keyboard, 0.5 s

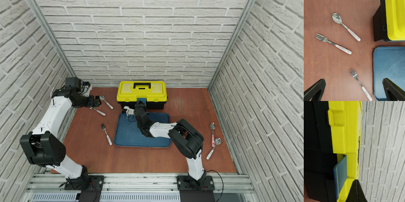R -70 707 553, -11 15 98, -2 -99 15, 0. L -365 677 518, 12 88 47, 99 -12 -3, 90. Camera 895, 1 78 62, 100 -1 0

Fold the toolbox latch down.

R> d2 f36 w8 q1 L> z2
